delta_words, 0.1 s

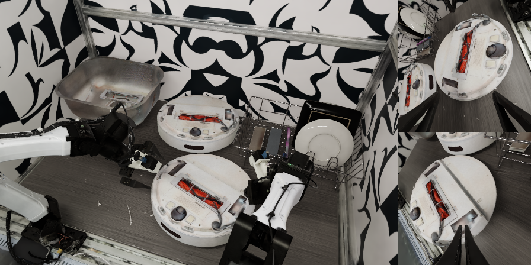R 146 742 514, -44 76 49, 90 34 28, 4. L -139 718 572, 70 71 3, -37 40 -84, 90. Camera 892, 0 69 72, 100 0 0

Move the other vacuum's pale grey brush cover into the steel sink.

R right 0 close 1 L right 12 down 2 near 3 tipnear 10 ccw 13 tipleft 6
